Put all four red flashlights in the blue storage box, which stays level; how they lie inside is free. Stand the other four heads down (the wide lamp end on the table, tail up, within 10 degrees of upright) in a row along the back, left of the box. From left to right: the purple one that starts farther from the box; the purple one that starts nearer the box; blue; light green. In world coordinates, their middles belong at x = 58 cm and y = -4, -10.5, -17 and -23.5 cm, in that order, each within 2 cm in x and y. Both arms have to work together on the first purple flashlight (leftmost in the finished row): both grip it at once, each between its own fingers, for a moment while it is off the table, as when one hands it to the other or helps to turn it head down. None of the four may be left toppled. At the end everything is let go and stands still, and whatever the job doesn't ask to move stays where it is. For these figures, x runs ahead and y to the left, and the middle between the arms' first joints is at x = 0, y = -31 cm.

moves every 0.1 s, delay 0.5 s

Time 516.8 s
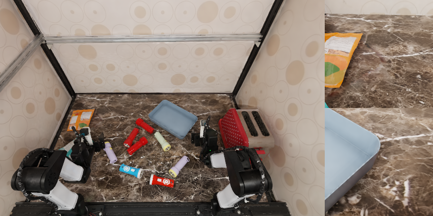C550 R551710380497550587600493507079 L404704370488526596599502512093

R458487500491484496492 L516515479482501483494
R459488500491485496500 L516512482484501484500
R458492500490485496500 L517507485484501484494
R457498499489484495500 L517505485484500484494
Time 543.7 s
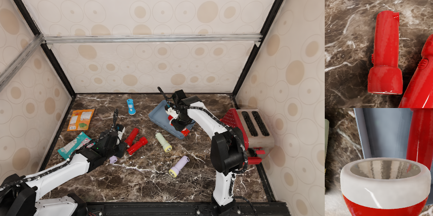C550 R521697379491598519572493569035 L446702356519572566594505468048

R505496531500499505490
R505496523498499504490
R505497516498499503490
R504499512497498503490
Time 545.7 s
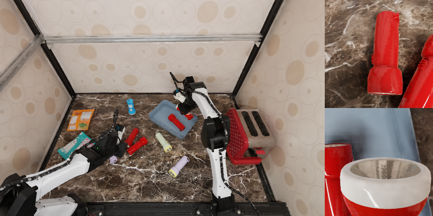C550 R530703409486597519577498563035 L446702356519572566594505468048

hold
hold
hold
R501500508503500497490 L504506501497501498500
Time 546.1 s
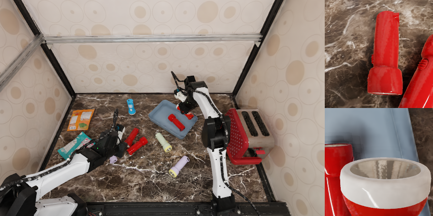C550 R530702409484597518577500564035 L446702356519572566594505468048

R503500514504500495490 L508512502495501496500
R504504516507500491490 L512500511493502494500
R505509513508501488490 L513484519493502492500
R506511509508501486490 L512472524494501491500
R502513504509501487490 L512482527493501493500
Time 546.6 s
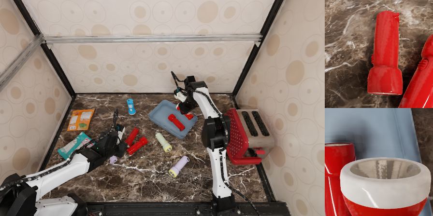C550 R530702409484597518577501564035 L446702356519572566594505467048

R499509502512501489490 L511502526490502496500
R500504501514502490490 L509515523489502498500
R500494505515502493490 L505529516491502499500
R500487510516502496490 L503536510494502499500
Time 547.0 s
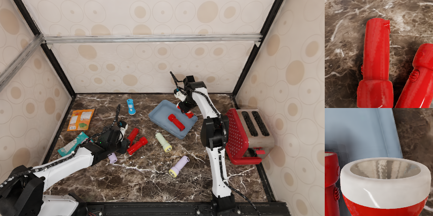C550 R531705413489597522577494564035 L450700362525574563594498465048

R500485510514503498490 L503537508496501499500
R502487507511503499490 L503541507
R501488506510503499490 L502544505
R501488505508502499490 L500540502
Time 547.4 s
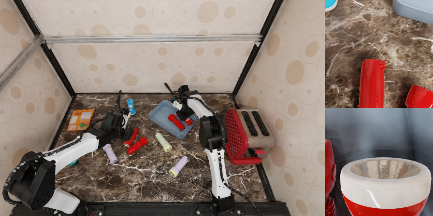C550 R531718408499598520574487565035 L454697373529575559593491465048

R501489503507502499490 L500533501500501499500
R501491502506502498490 L500525502
R502492500505502498490 L500518502
R502494498505502498490 L499517499
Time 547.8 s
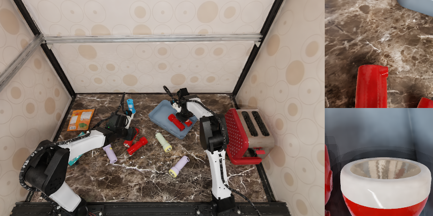C550 R531720409500596527574482564035 L456708377530577556593489465048

R502493497504502498514 L497514496
R502493497503502498511 L496511494
R502492497503502498508 L495511493
R502491498503502498500 L495512492497501501500
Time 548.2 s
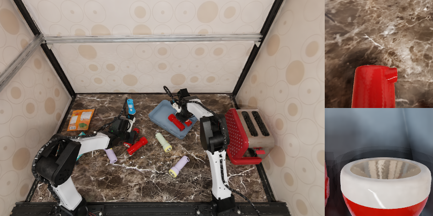C550 R530720410500596530575480564035 L457717379531577556593488464048

R502491498503502498500 L495512492496501501500
R502490499503502498500 L495512492496501501500
R502487494503502498500 L495511493497500502500
R503484490503501499500 L497508494
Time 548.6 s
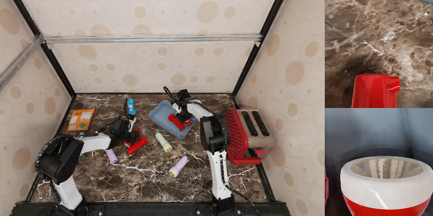C550 R531721410500595531575480563046 L458718380532575557593488464048

R503472489 L498504497499500501475
R502461491502499500500 L499501499500500501475
R502461494 L500500499500500500486
R499459489498493497505 L499500500500500500486
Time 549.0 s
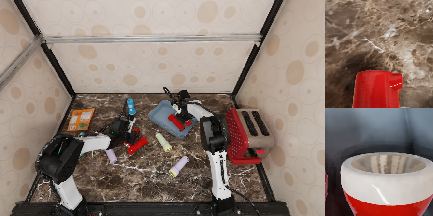C550 R531721409501595531575479563046 L457719379532576556592488464048

R497456487496487495505 L499500500500500500486
R496463486496486495500
R496470481495482494505 L497494494
R496479475493478493505 L495488489
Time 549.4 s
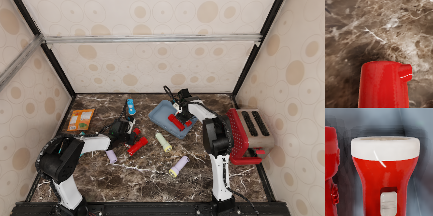C550 R532713406502594533575477562046 L457721378532577555592488464038

R496486473492477493508 L497474490
R495488473493476494506 L501459496
R496489475495479495500 L505452503
R496492474495480496506 L515447516505501497490
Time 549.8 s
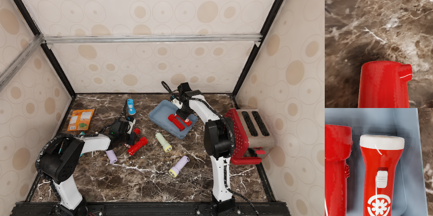C550 R530702404502595532569475569051 L457721378532577555592488463038

R496497472494481497506 L522449524506502496490
R495501472493481497500 L528453526505503495490
R496502477494484498500 L525464520504503496490
R495502476494484498506 L529477520503504496490
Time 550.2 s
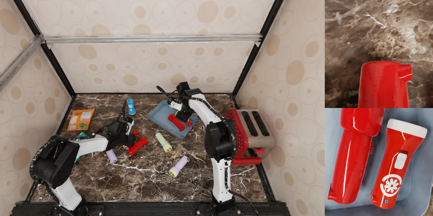C550 R530698398503596527552475582060 L455718374531579552593488464038

R495501474494483498506 L532486521502505495490
R495500471494482498500 L538485527503506494490
R495500476494485499500 L532482522504505494490
R495500474494484499500 L534479524505505493490
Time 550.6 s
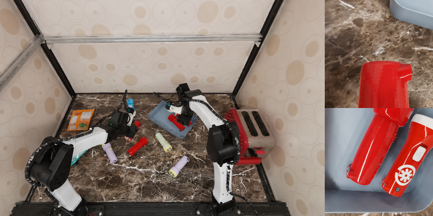C550 R529696391502597525537476590065 L460704382534575557592488462038

R495501471494483499500 L537478526506505492490
R495502467493481499500 L541479529507505491490
R494500464493480499500 L544481529507506491490
R494500463494479499500 L545479530508506490490
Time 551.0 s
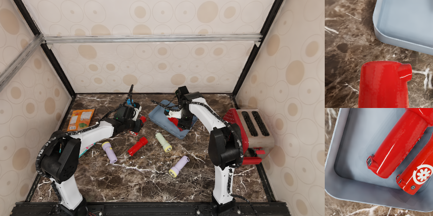C550 R528696385502598522523479595071 L467703388537575555590486458038

R494502463493480499500 L544477531508506490490
R494502461493479499500 L545475532509506489490
R493502461493479499500 L545475532509506489490
R494502460493480499500 L544476531509506490490
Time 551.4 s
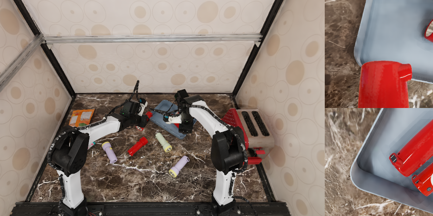C550 R527696377502598519508481598071 L476702395542572555587484454038

R494501460493480499500 L545476530508506490490
R495502458493480499500 L545475531508506490490
R496503456493480499500 L545474530508506490490
R496504453493480499500 L537480523506505491490
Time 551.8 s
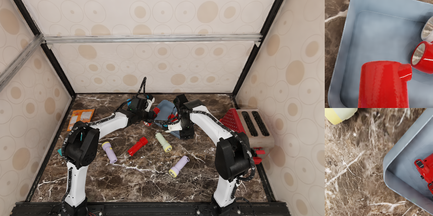C550 R526695367501599516489484598071 L486702404549567556584481449038

R496503456493481499500 L528485515504504493490
R496504460493483499500 L521489509502504495490
R497504467493486499500 L517488508502503495490
R498505471493488499500 L514486505502502495490
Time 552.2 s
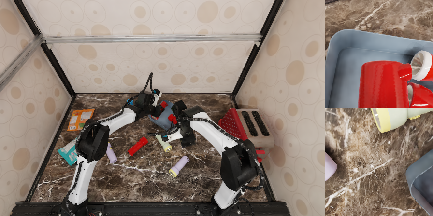C550 R524695357500599514471487595071 L498700415555560557580479444038

R499505474494490499500 L512485502502502496490
R500505477494491499500 L510483501502502496490
R500504479494492499500 L510483501502502496490
R500504481494493499500 L510483501503501496490
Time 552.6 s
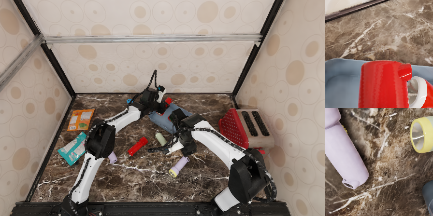C550 R522695345498599512455488588071 L504700421559557557578478441038

R501504481494493499500 L510484501503501496490
R501504480494494499500 L509486501503501496490
R501504481494494499500 L507488501502501496490
R501504484494495499500 L505492501502501497490
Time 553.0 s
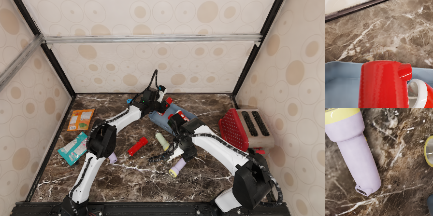C550 R521695340498599511447489584071 L505700421560557557577478441038

R502504487494497499500 L502495502
R503504489494498499500 L501497502
R503504489494498499500 L500498502
R502504489494498499500
